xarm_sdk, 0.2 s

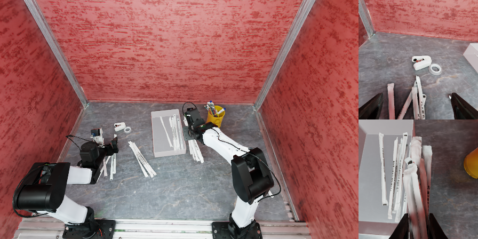R 419 -114 131, 57 13 -81, 23 -97 0, 24. L 386 311 96, 94 2 -34, 4 -100 8, 89. Camera -121 -55 894, 63 0 -78, 1 -100 1
right.set_servo_cartesian([419.1, -114.4, 130.7, -179.9, -35.9, 13.0])
right.set_gripper_position(224)
left.set_servo_cartesian([386.0, 310.5, 96.0, 167.1, -69.5, 14.7])
left.set_gripper_position(849)

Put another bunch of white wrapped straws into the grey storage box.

right.set_servo_cartesian([431.0, -91.4, 118.4, -180.2, -33.3, 14.5])
right.set_gripper_position(208)
left.set_servo_cartesian([386.0, 310.5, 96.1, 167.1, -69.5, 14.6])
left.set_gripper_position(850)
